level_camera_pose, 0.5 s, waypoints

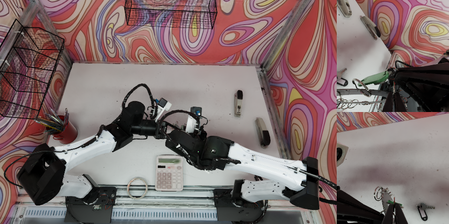R 73 694 335, -11 59 80, 98 19 0, 2. L 44 710 328, 97 23 0, 19 -84 -51, 2. Camera 932, 1 87 50, 100 -1 0
R518674334489559580598519500002 L511678332597523500519416449002

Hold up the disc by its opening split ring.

R518673334488560579598519500000 L509677332597522500521410462000
